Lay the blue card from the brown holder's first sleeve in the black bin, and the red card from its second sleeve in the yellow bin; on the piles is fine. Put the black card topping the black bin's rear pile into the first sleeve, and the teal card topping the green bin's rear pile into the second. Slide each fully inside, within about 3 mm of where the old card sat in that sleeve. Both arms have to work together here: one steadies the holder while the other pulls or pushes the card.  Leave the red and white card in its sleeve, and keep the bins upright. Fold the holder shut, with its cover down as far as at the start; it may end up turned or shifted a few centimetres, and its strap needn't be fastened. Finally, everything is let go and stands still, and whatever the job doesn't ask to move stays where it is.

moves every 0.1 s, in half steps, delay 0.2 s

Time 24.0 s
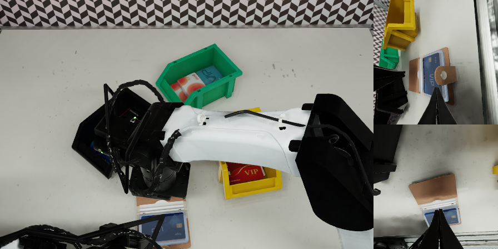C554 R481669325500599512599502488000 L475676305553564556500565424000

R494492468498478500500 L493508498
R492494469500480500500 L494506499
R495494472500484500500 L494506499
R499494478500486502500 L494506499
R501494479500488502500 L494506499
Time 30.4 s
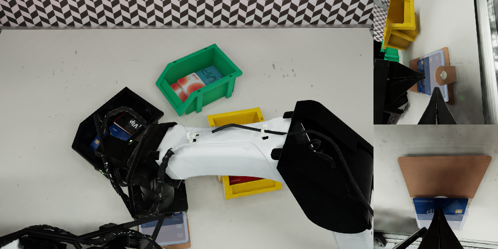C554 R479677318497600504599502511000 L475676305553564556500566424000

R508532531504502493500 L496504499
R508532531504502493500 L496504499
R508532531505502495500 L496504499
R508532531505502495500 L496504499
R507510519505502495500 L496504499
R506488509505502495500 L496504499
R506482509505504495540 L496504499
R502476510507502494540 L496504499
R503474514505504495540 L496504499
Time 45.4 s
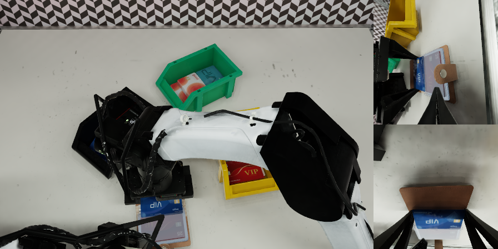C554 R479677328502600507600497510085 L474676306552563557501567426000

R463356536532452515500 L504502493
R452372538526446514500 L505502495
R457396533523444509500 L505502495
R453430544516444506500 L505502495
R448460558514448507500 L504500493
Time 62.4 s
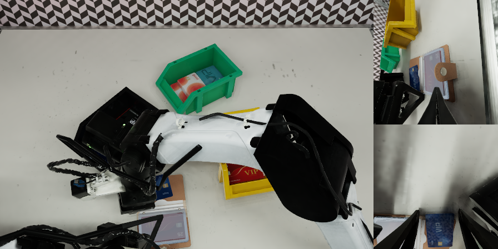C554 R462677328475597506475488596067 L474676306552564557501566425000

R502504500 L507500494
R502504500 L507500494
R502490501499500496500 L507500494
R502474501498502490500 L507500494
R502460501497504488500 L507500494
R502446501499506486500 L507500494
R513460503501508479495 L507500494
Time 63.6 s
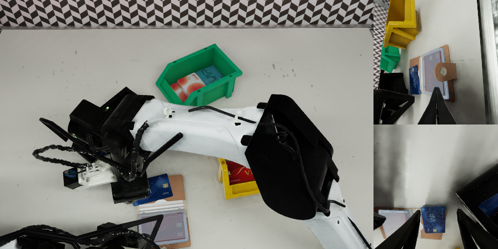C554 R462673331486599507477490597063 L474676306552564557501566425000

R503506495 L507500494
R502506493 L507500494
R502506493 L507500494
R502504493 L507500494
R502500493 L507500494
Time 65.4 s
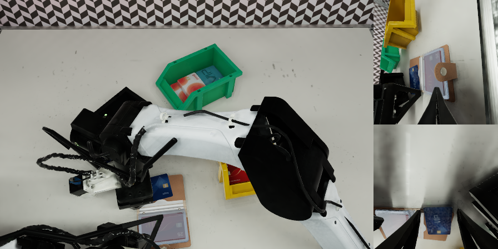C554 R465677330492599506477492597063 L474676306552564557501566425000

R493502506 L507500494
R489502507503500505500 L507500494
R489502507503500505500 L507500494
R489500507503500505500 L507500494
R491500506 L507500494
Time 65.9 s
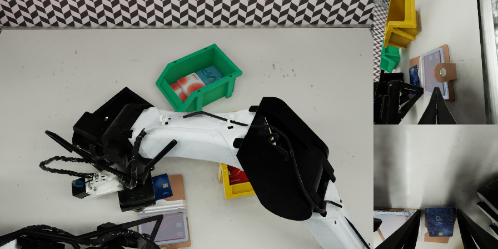C554 R466678329493600506477493597063 L473676306552564557501566425000

R491500506 L507500494
R491500506 L507500494
R493500506 L507500494
R493500506 L507500494
R493500506 L507500494
R495500503501498504487 L507500494
R496500501500496502487 L507500494
R495500503502496500493 L507500494
R497500503504494499500 L507500494
R496500501504494499500 L507500494
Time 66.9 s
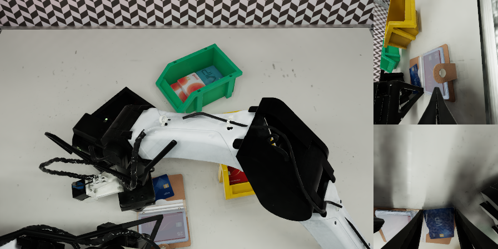C554 R466678328493600504477494597054 L473676306552564557501566425000

R496502501503492497500 L507500494
R497502503501494498500 L507500494
R497500503 L507500494
R495500503 L507500494
R495500503 L507500494
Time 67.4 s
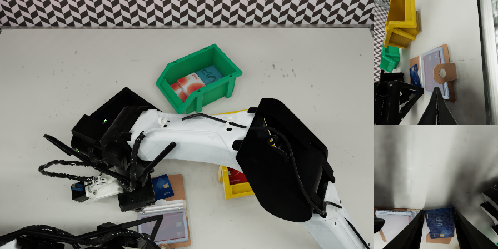C554 R466678328494600505476494597051 L473676306552564557501566425000

R495502503 L507500494
R497500503 L507500494
R497502503 L507500494
R497502503 L507500494
R497500503 L507500494
R497500503 L507500494
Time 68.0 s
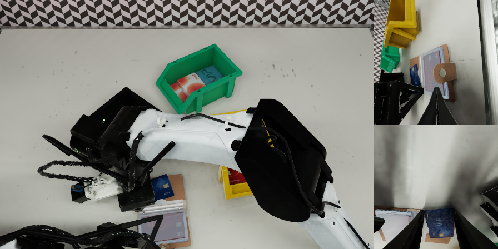C554 R466678328494600505474494596051 L473676306552564557501566425000

L507500494
R499500502507500502500 L507500494
R500500500513498503500 L507500494
R502500500519498504500 L507500494
R501498498524498505500 L507500494
R500500500519496502507 L507500494
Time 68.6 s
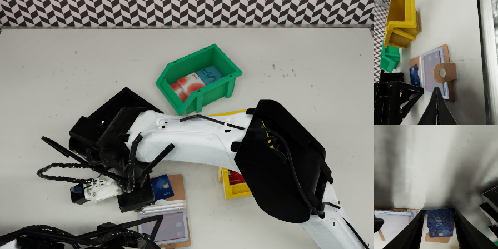C554 R466678328495600508473491596051 L473676306552564557501566425000

R499502502512494499507 L507500494
R499502502505492497505 L507500494
R498504500501490496500 L507500494
R500506500494492493500 L507500494
R500508500485496489500 L507500494
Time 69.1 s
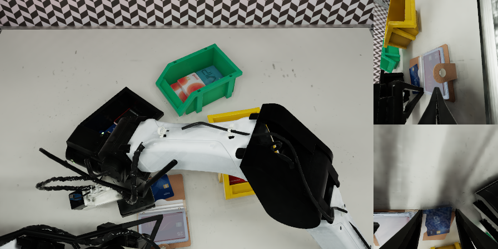C554 R465677328494598517468482593057 L473676306552564557501566425000

R502510501479498489500 L507500494
R502510500474500488500 L507500494
R503508497478502495500 L507500494
R503506497485502497500 L507500494
R503504497490504502500 L507500494
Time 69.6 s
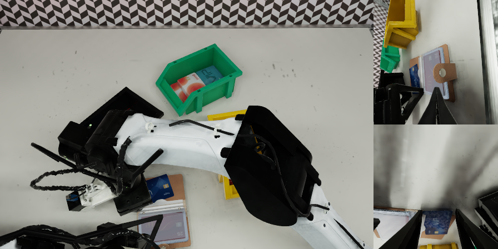C554 R464678328501600509463492593057 L473676306552564557501566425000

R501504498494504501500 L507500494
R500504498494504501500 L507500494
R500504498494504501500 L507500494
R500504498494502501500 L507500494
L507500494
L507500494
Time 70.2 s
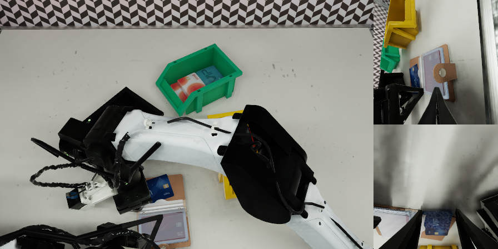C554 R464678328502600506464495593057 L473676306552564557501566425000

L507500494
L507500494
L507500494
R501502498500500500492 L507500494
R501502496500502500492 L507500494
R503502495502502500495 L507500494
R505502497 L507500494
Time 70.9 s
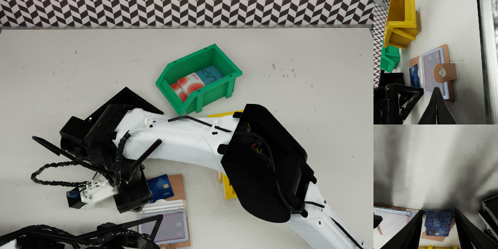C554 R464679328501600504464497593054 L473676306552564557501566425000

R505502497 L507500494
R507502496 L507500494
R507502496502504500506 L507500494
R507502496 L507500494
R508502498 L507500494
R508502498 L507500494
R508502498 L507500494
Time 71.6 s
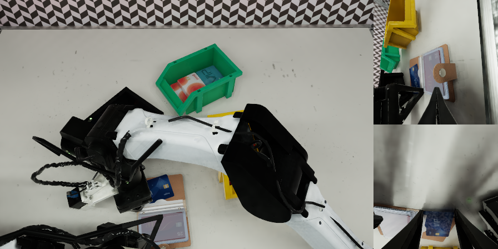C554 R465679328501600504465497593053 L473676306552564557501566425000

R508502498 L507500494
R507502496 L507500494
R507502496 L507500494
R506494499 L507500494
R505484497 L507500494
R504474499 L507500494
R502466500 L507500494
R500458500 L507500494
R500452500 L507500494
R505458497 L507500494
R511468495 L507500494
R517476492 L507500494
R515478492 L507500494
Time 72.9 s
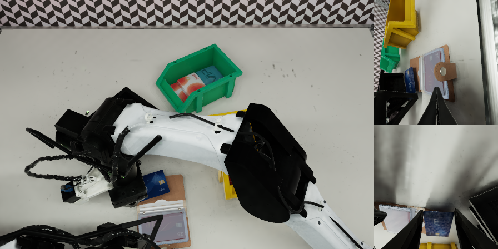C554 R462675329499600505466495594053 L473676305552564557500566425000

R513478493 L507500494
R513478495 L507500494
R509480496 L507500494
R503480497 L507500494
R500480500 L507500494
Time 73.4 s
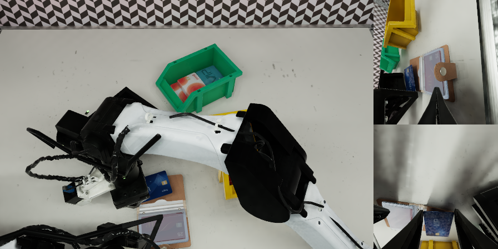C554 R464675328502600504466497594053 L473676305552564557500566425000

R498482500 L507500496
R496484501 L507500494
R496486501 L507500494
R496486501 L507500494
R496488501 L507500494
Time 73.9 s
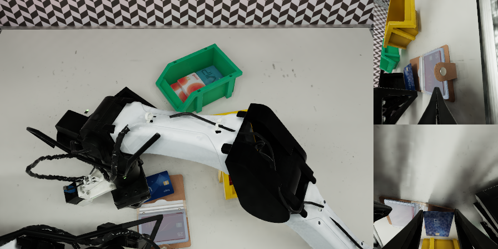C554 R465674328503600504466498594053 L473676305552564557500566425000

R496490501 L507500494
R498494500 L507500494
L507500496
L507500494
L507500494
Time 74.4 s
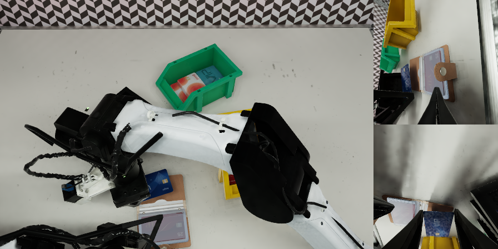C554 R464672328501600505466496594053 L473676305552564557500566425000

R497474497 L507500494
R496446493 L507500494
R493430496501506504500 L507500494
R498432499501512506500 L507500496
R502450508500524508500 L507500496
R500460516500532516500 L507500494
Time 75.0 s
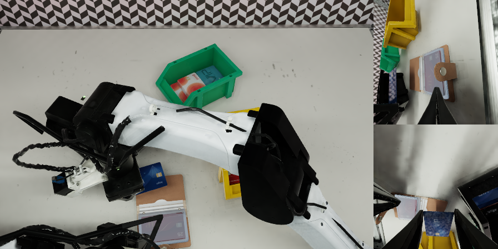C554 R461663328497600506467493594053 L473676305552564557500566425000

R492462527501540522500 L505500495
R488464534503544528500 L505500495
R483468539501546531500 L507500494
R481474540501546531500 L507502494
R474476539500546533500 L507500494
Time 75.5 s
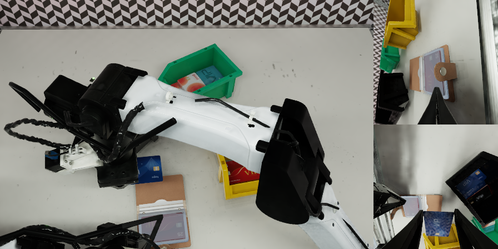C554 R460653330487599511486487598053 L473676305552564557500566425000

R470474538500546535500 L507500494
R468476545504548534500 L507500494
R466478554508548531500 L507500496
R464484562513550528500 L507500496
R464488571516552525500 L507500494
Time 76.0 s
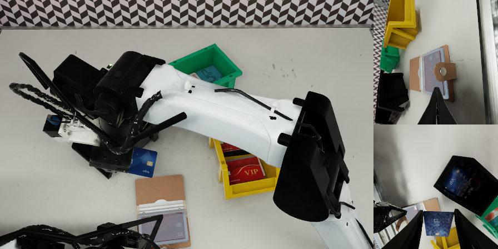C554 R457647336475595518515485598053 L473676305552564557500566425000

R462488579518554524500 L507500494
R459490584520554524500 L507500494
R455510585517548520500 L507500494
R457532578514540515500 L507500494
R463542569511532510500 L507500494
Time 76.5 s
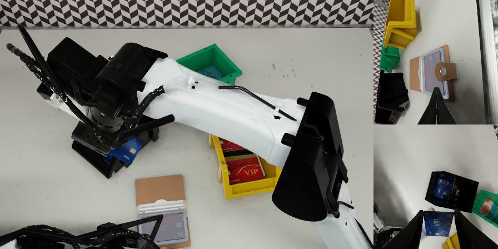C554 R451639345467588535545481588053 L473676305552564557500566425000

R468540561508524506500 L507500496
R470532557508518506500 L507500496
R475530549507514504500 L507500494
R482536544504512501500 L505500495
R483538541504510501500 L505500495
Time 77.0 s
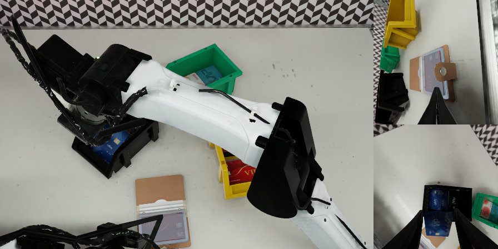C554 R445640353467583545558480579053 L473676305552564557500566425000

R485544539502508500500 L507500494
R487546538501508498500 L507500494
R484542537504508499500 L507500494
R491542531501508498500 L507500496
R496544526501506496500 L507500496
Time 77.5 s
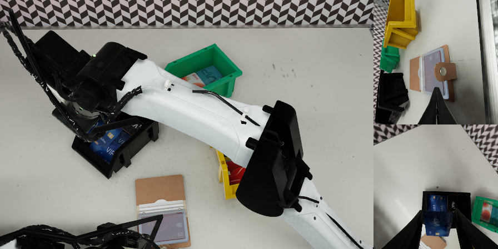C554 R442640357466581548561480577053 L473676305552564557500566425000

R495542524501506496500 L507500494
R495542524501506496500 L507500494
R495542524501506496500 L507500494
R495542524501506496500 L507500494
R498538519 L507500494
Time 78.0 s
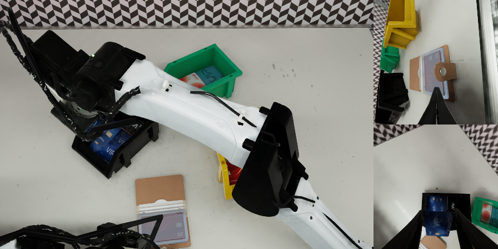C554 R442640357466581548561480576053 L473676305552564557500566425000

R497522515 L507500494
R496500509 L507500494
R495494503 L507500496
R496494501 L507500496
R498496499 L507500494
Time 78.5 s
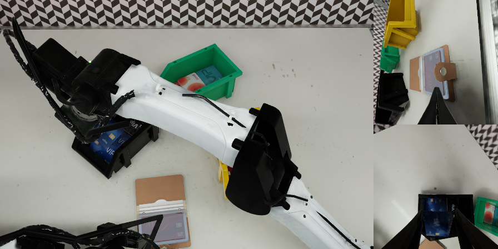C554 R442646360470582549563478575053 L473676305552564557500566425000

L505500495
L505500495
L507500496
R502524500497500497500 L507502494
R502548501494502491500 L507500494
R502548500494502491500 L507500494
R502558500493502489500 L507500494
R504558499495502487500 L507500494
